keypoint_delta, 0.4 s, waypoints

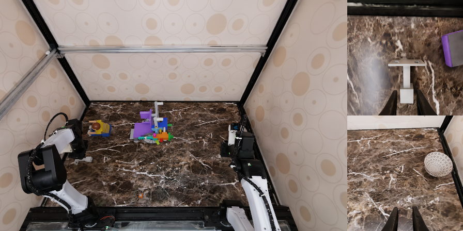R 260 679 388, 3 65 76, 100 0 -4, 21. L -501 829 393, -26 97 -1, -4 0 100, 27. Camera 888, 1 77 64, 100 -1 0

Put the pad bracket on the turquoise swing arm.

R500500500504500500496500500 L490541498501500501500500501
